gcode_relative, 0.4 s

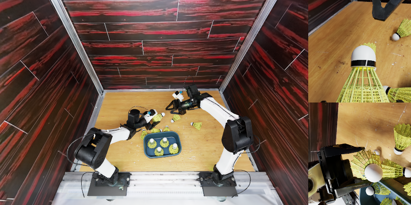R 359 -44 215, 3 84 -54, 17 -54 -83, 63. L 344 47 146, 49 -80 -34, -87 -48 -14, 62. Camera -118 45 884, 63 2 -77, 0 -100 -2

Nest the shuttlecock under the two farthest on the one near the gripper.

T1 G91 G1 X10.8 Y22.3 Z-22.1 A5.2 B0.6 C0.0 S63.6
T2 G91 G1 X0.0 Y0.0 Z0.0 A0.0 B0.0 C0.0 S56.6
